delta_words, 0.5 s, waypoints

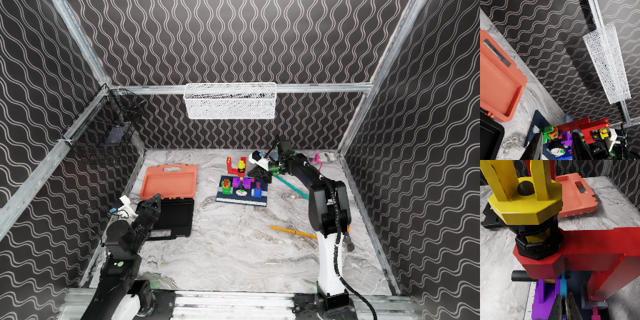R 29 720 546, -89 44 9, 11 3 99, 5. L -320 646 383, 17 9 98, 47 -88 0, 28. Camera 870, -2 75 66, 100 3 0

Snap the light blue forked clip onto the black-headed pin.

R left 3 down 9 away 3 tipnear 1 cw 1 tipright 1 close 5 L right 0 open 1
